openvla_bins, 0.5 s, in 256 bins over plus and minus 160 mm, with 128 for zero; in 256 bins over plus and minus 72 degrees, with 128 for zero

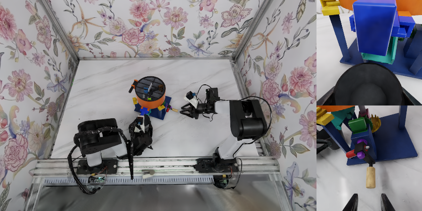R 141 27 963, -86 10 50, 32 -66 68, 30. L -87 94 938, 10 -68 73, 99 10 -4, 79. Camera 903, 0 -50 -87

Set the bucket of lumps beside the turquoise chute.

128 128 128 128 128 128 81 129 128 133 128 128 128 101
